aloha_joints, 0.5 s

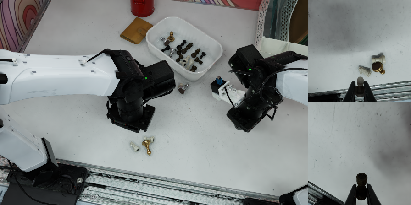R joints 31 87 56 -60 0 -21, 210 -177 74, -1 -1 -100, 78 -62 0, 16. L joints -53 88 57 -59 0 -41, 151 104 76, 0 0 -100, -19 -98 0, 14. Camera -121 3 717, 48 8 -87, 17 -98 1
[-0.928, 1.528, 0.991, -1.029, -0.008, -0.720, 0.16, 0.541, 1.522, 0.976, -1.039, -0.003, -0.366, 0.17]

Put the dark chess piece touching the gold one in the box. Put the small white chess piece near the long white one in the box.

[-0.780, 1.667, 1.192, -1.011, -0.030, -0.447, 0.00, 0.536, 1.618, 1.115, -1.058, 0.000, -0.219, 0.00]
